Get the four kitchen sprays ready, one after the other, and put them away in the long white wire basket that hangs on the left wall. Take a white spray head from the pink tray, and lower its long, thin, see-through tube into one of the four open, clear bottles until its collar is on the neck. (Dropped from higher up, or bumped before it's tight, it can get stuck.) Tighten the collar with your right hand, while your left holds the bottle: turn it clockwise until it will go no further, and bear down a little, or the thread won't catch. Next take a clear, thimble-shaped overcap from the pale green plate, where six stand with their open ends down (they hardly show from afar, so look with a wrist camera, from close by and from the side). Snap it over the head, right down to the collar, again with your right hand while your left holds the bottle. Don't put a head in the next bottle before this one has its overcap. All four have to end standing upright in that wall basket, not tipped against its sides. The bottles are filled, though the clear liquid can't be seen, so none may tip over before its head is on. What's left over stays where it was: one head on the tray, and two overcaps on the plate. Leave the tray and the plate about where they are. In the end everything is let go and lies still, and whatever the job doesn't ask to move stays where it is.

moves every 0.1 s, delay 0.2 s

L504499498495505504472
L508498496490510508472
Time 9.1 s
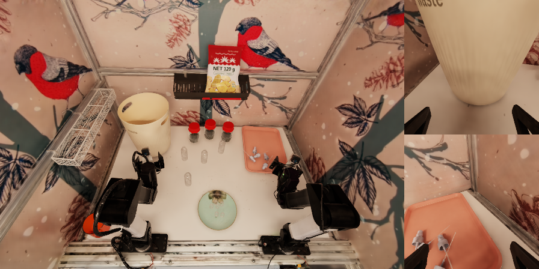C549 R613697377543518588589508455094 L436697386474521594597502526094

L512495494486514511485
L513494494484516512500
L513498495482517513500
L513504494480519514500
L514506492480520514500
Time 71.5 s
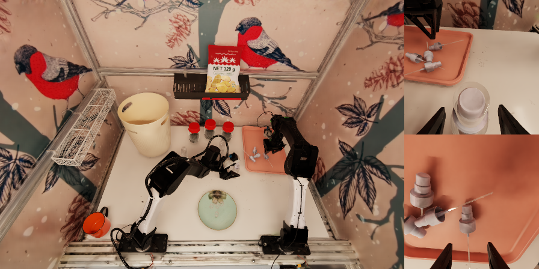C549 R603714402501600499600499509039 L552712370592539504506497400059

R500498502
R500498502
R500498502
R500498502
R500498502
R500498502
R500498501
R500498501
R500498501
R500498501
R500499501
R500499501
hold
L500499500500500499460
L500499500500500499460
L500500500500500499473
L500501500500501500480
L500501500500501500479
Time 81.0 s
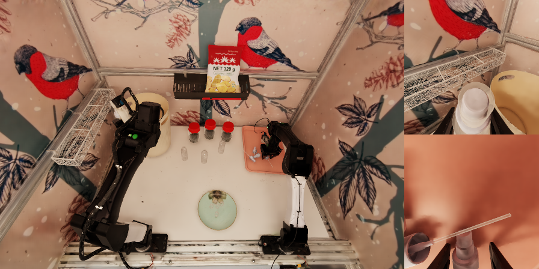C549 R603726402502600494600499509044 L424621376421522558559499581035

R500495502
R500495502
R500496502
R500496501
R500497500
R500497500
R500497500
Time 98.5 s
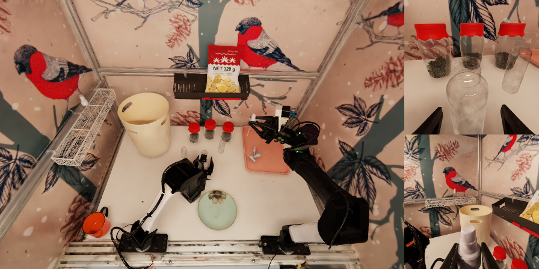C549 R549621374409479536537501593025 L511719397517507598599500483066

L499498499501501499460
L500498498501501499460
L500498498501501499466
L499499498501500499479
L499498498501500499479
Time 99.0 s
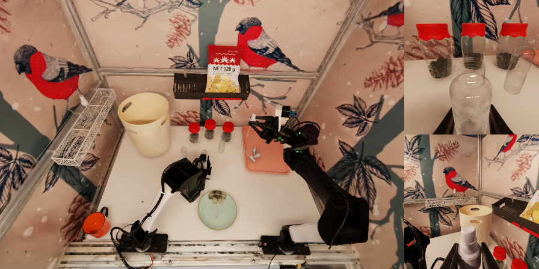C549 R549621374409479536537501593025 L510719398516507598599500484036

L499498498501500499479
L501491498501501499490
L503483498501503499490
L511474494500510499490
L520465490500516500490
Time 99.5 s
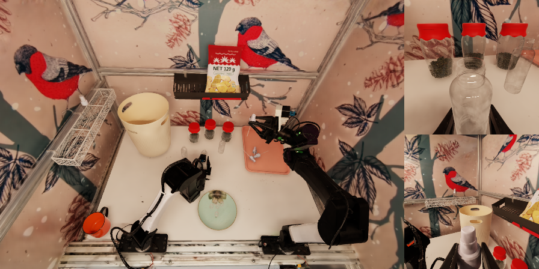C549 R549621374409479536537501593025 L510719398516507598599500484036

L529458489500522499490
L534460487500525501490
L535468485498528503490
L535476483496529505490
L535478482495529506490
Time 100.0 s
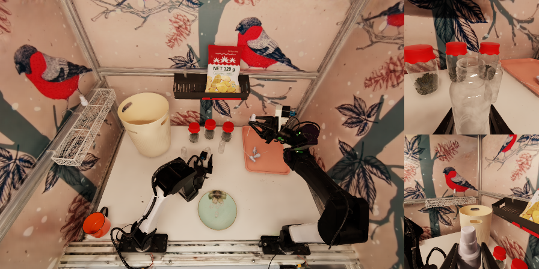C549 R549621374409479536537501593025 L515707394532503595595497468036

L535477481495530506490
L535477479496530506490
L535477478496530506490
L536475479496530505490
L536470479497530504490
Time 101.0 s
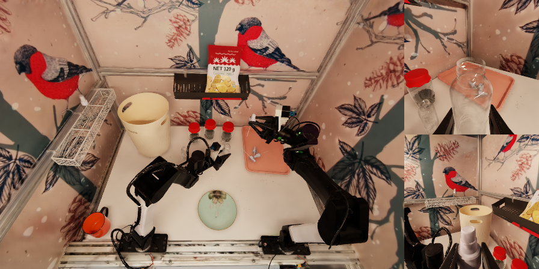C549 R549621374409479536537501593025 L538684381586504552552500414036

L519476481497521503490
L516478482497519503490
L516474484498518503490
L512478487498514502490
R499501500 L510483488497512503490
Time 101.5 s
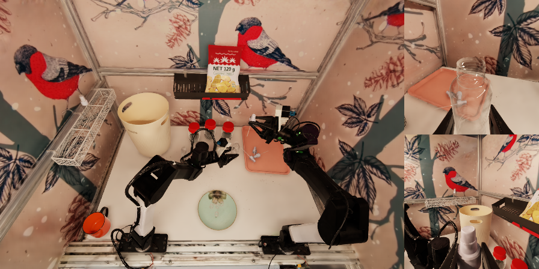C549 R549621374409479536537501593025 L545678376595505529530499404036

R499503500 L508486489497511503490
R499504500 L508485490497510503490
R499504500500500501490 L508485491497510502490
R498505500 L508488491497509503490
R498506501 L508489492497508503490
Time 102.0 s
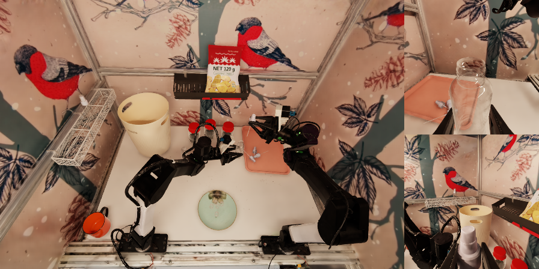C549 R549621374409479536537501593025 L549671373599504515515500401036

R498506500 L508492492496508503490
R498505500500500502490 L507494493496507503490
R498503499 L506497494496506504490
R498502499 L505500495495504504490
R498501499 L504502496495503504490
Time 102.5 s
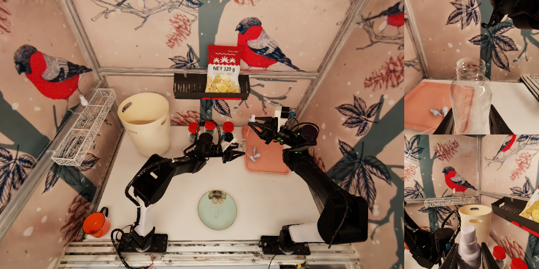C549 R549623374409479537537501593025 L551667372600502508508501400036

R498502498 L504503497496503504490
R498502499 L504502497496502504490
L504502497496502504490
L503502498496502503490
L502503498496501503490
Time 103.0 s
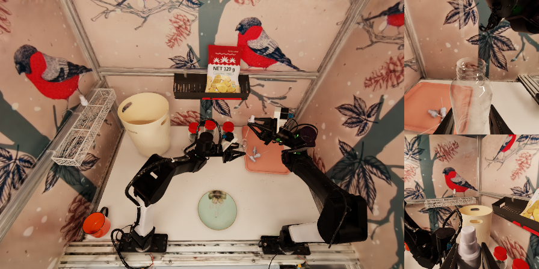C549 R549623374410478536537501593025 L551667371600503506506501400036

L501504498497501502490
L500503498
hold
hold
hold
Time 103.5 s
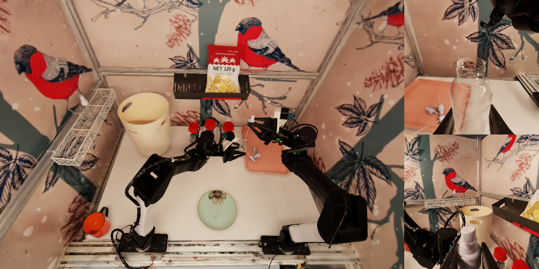C549 R549623374410477536537501593025 L551667371600506505505498400036

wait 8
R501506499
R501512499
R501517498
R501517498
R502519498
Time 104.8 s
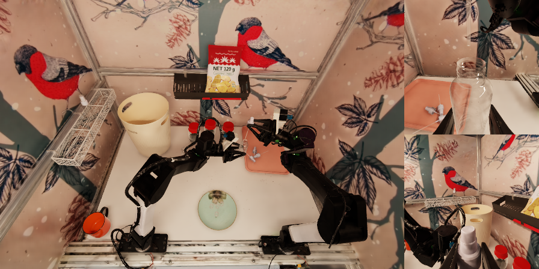C549 R549626374410478537537503593025 L551667371600506505505498400036

R502521498503500499490
R502523498504500499490
R502522498504500499490
R502519498505500499490
R502510497505500499490
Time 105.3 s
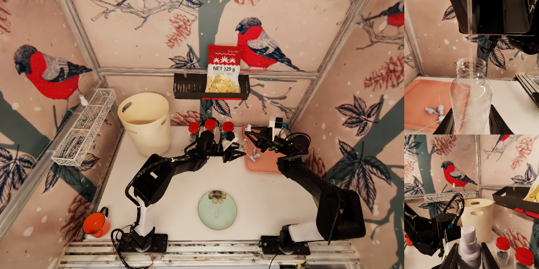C549 R548637374410480537537506593025 L551667371600506505505498400036

R502506497506500500490
R501505496506500500490
R501508497505500499490
R502508498504500499490
R503505499504500499490
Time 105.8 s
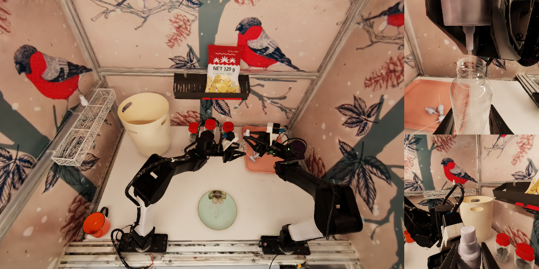C549 R548644373410479537537505593025 L551667371600506505505498400036

R502505499504500499490
R502506498504500499490
R501506498504499499490
R502503498504500499490
R501500498504500499490
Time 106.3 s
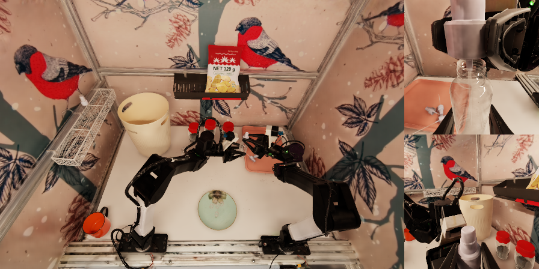C549 R548647373410479537537504593025 L551667371600506505505498400036

R502498497503500499490
R502497498504500499490
R502497498503500499490
R501497498503499499490
R501497498
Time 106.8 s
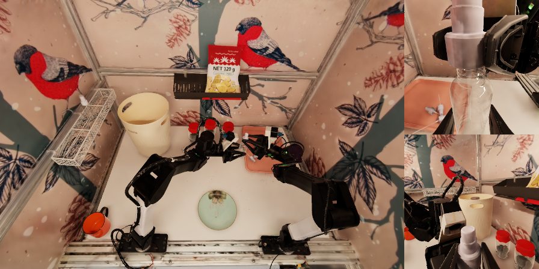C549 R548648374410479537537504593025 L551667371600506505505498400036

R501498498
R502498499
R502498500
R501498500
hold
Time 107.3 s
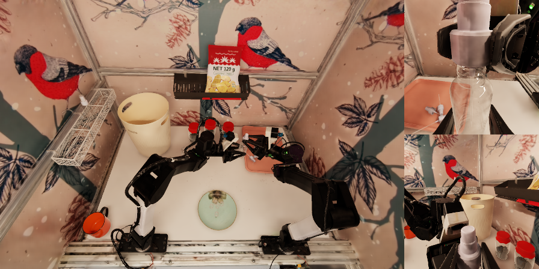C549 R548648373409479536536502593025 L551667371600506505505498400036

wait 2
R501499501
R502499502
R502499502
R501499502
R500499502
R500499502
R500499502
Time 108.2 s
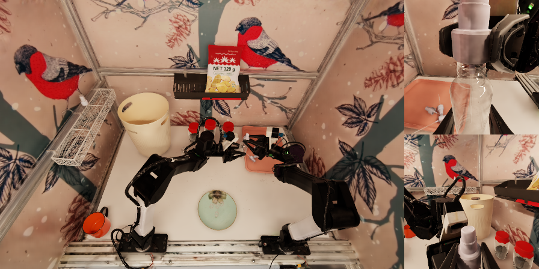C549 R549648373409479536536501593025 L551667371600506505505498400036

R500499502
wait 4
R500504499
R500507499498500500490
R500510498497500500490
R500512497496500500490
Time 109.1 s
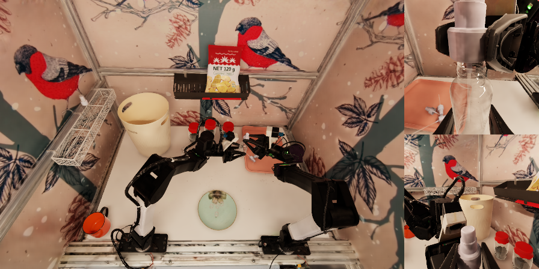C549 R549648373409479536536501593025 L551667371600506505505498400036

R500515497495500500490
R500518496494500500490
R501516497495500500490
R500513497496501500490
R500510498496501500490
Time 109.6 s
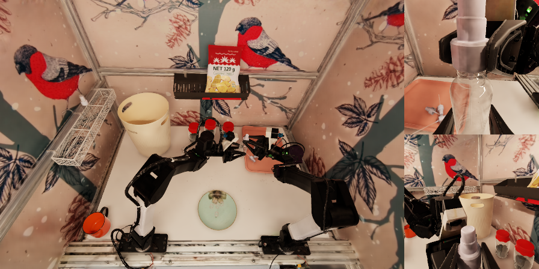C549 R549649373409479536536503593025 L551667371600506505505498400036

R501510498496501500490
R501508498497501500490
R501508498497501500490
R501506499
R500504499 L501498502
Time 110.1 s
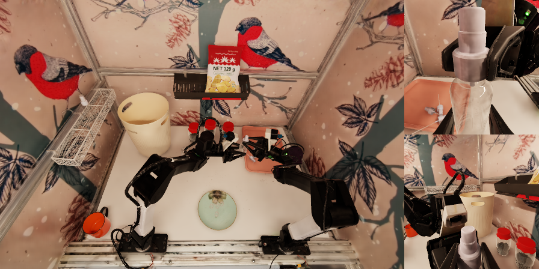C549 R549651373409480536536504593025 L551668371600506504504497400036

R500502499 L501497502
L501496502
L501496502
L501496502
L501496502
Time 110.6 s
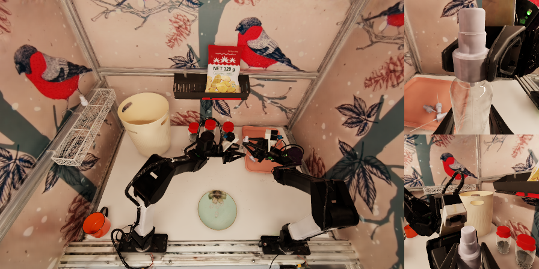C549 R549652372409480537537506593025 L551668370600507504504496400036

L501496502
L501496501
L501496501
L501496501
L501496501
L501497501
L501497501
L500497501
L501497501
L501497501
L501497501
R500502500 L500497501
R500502500 L500498501
R500502501 L501498500
R500502501499500500530 L501498500
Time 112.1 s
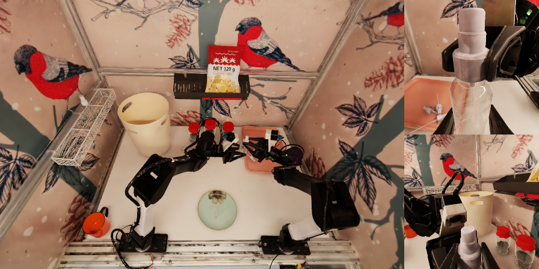C549 R549652372410480538538505593025 L552668370600507504504497400036

R500502501499500500530 L500498500
R500501501500500500521
R501498501 L499514499496500504490
R501495501 L498522498493500506490
R501495501503501501500 L498522497493500506490
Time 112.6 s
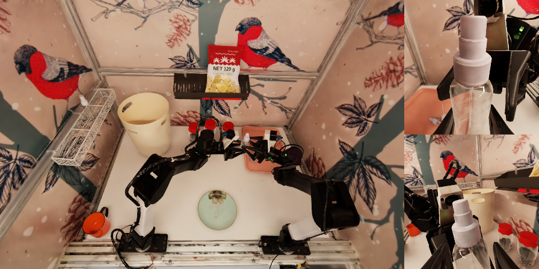C549 R549653372409482537536508593053 L552662372600500505505504400036

R501499501497503500500 L498536497493500506490
R501504501492506500500 L499548498494500505490
R501507501488507499500 L500548499496500504490
R501508500486509499500 L501550501
R500510502484509498500 L501549501
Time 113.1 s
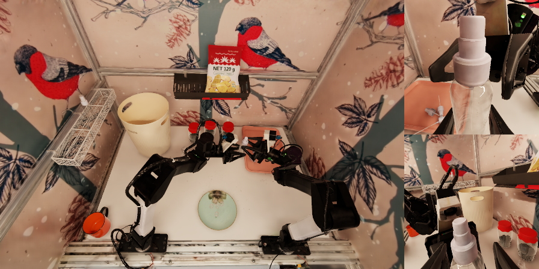C549 R549655372410484540538512592053 L551670370600505505505499400036

R499514502484509498500 L501542501
R499517502483509496500 L501542501
R499519502482509495500 L501542501503500498490
R500517501484508494500 L500538501503500498490
R500516501484508493500 L500542500503500498490
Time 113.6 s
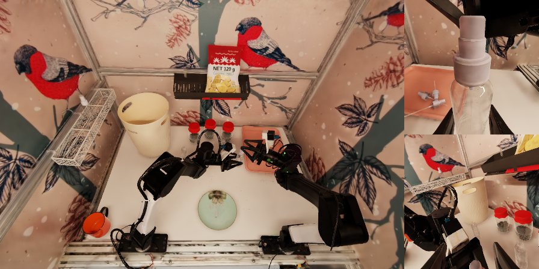C549 R549658373414495550547527584053 L551688370600508504505495400036

R500514501484508492500 L499542499503500498490
R499508501487507492500 L499538499503500498490
R499507500486507490500 L499542499
R500510500485507488500 L499542499
R500506499489505490500 L500531499
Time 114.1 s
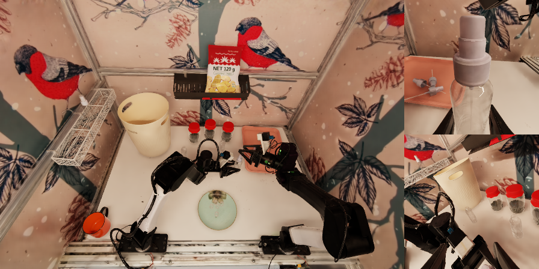C549 R549666373420515557558540571053 L552704371600507504505496400036

R501509498488504489500 L500525500
R501512497486504487500 L501516501504500498490
R500512498485504484500 L501514502504500497490
R499516498483504482500 L501518502503500498490
R501523498481503480500 L501514501
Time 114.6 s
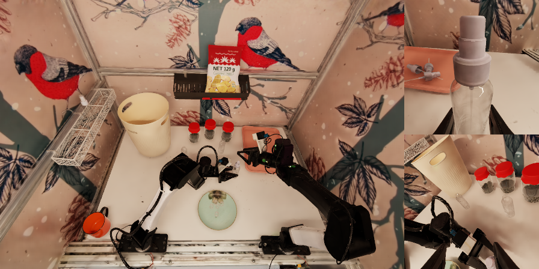C549 R549671373427537557568544559053 L551716370600508504505495400036

R502528496480502479500 L501508501
R504527495481501478500 L501505500
R504526493482500477500 L501505501
R504524493483499477500 L500506501
R504523493484497477500 L500506501
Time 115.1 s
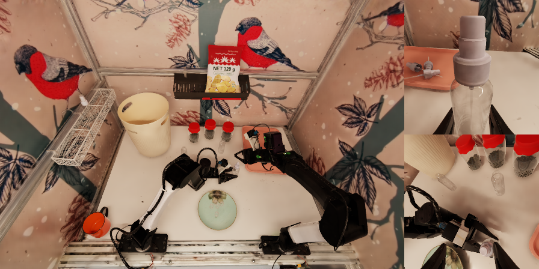C549 R549678374439562549579539548053 L551718370600506504504497400036

R504523493484496477500 L500505500
R505522492484495477500 L500505499
R505521492484495477500 L500505500
R505521491484494477500 L499505500
R505519491485493478500 L499505500
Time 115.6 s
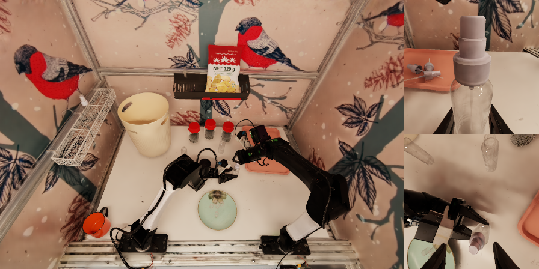C549 R548689374461587530587524543053 L552718370600505504504498400036

R506516490487493481500 L499505499
R506512490489494484500 L500505499
R506506490492495489500 L500505499
R504503492493495490493 L499505499
R502503493493495491493 L499504500
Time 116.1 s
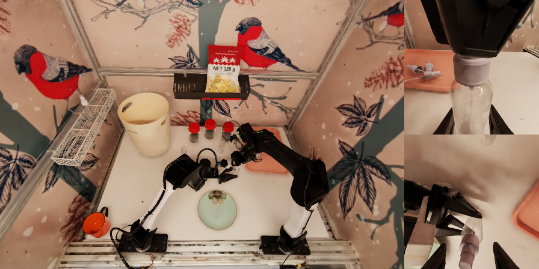C549 R549697373481597513588511546053 L552718370600505504504499400036

R500504495493495490495 L499504499
R500506494493495490500 L500504499
R501504493494496492500 L500504499
R502500493496497495500 L499504499
R501497494497498497500 L499504500
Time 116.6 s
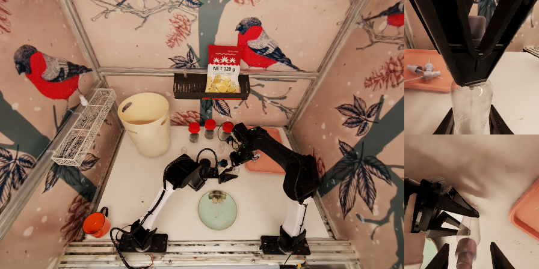C549 R549699374490599507587505549047 L552718370600505504504499400036

R500496495498498499500 L499504499
R499495496 L500504499
R499496496 L500504499
R498497497 L499504499
R498498498 L499504500
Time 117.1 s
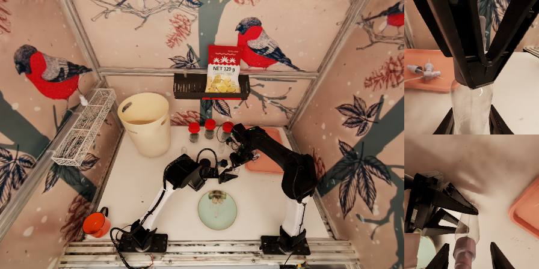C549 R550700373494600504587504550047 L552718370600505504504499400036

R499500498 L499504499
L500504499
L500504499
L499504500
L499504500
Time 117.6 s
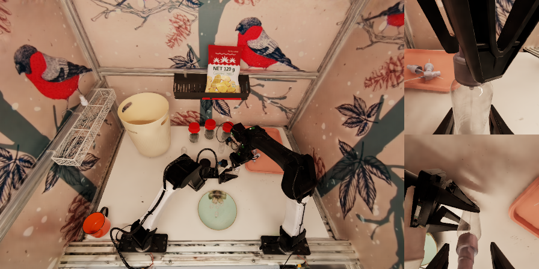C549 R550699372494600503586504551047 L552718370600505504504499400036

R501502499500500503500 L499503500
R501504498500500506500 L500504499
R501504498500500506500 L500503499
R501501499501500505500 L500503499
R499498502503500504468 L500503499
R499500502503500504468 L500503499
R500500502500525503483 L499503500
R500500501497549503490 L499503500
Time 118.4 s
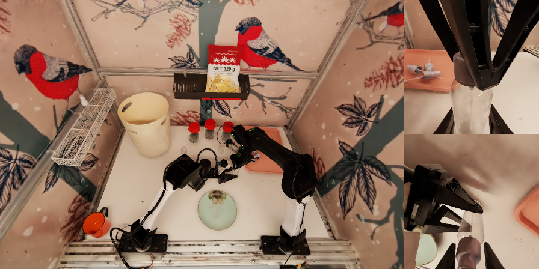C549 R550701371492600500585507552032 L552718370600505504504499400036

R500499501495569503490 L500503499
R500500501494579503490 L500503499
R500500500493585502490 L500503499
R501500501493588502490 L499503499
R502499501493590502490 L499503499
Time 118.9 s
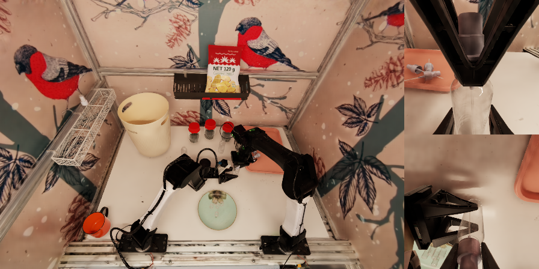C549 R549701371493600500600507496025 L552718370600505504504499400036

R501499501492592502490 L499504499
R500498501492593502490 L499503499
R500497503493593502490 L499503499
R500494503495569502490 L499503499
R500492503497546502490 L499503499
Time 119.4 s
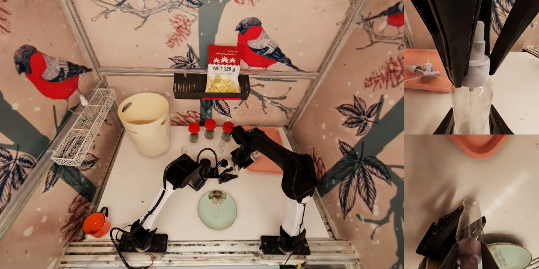C549 R549702372495600499551501414024 L552718370600505504504499400036

R500492503502502502518 L499503499
R500492503506467502518 L499503499
R500492503508442501513 L499503499
R501492503510428501500 L499503499
R501492503511421501500 L499503499
